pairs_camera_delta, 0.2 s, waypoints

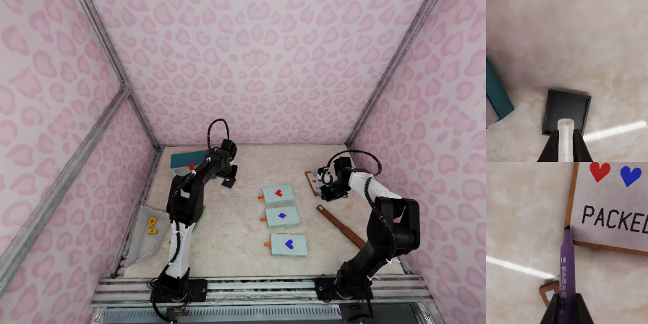R 381 162 939, -10 47 88, 95 -21 22, 14. L -74 69 1022, 8 37 93, 97 19 -16, 14. Camera 893, 0 -64 -77

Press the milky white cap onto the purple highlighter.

R: position x=+5 y=-4 z=+7 rotation rx=+2.6 ry=+2.1 rz=+0.3 grip=-14 | L: position x=+1 y=-5 z=-4 rotation rx=+0.7 ry=+0.2 rz=-0.2 grip=-14
